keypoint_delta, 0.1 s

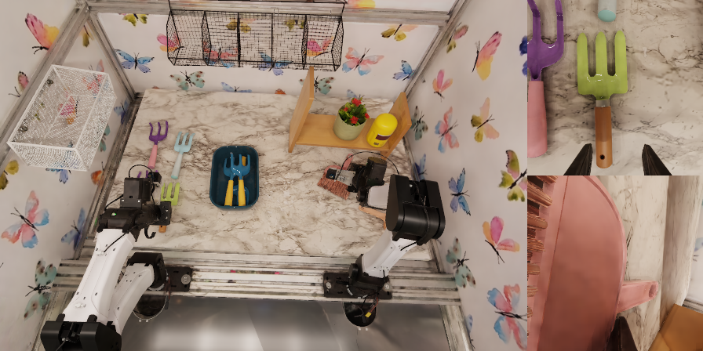R 347 901 514, 0 65 76, 14 -76 64, 0. L -296 821 320, 2 89 46, 100 -1 -4, 44. Camera 914, 2 88 48, 100 -2 0

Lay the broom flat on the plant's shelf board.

R485502484504503497505504497 L500494500500501501491500499
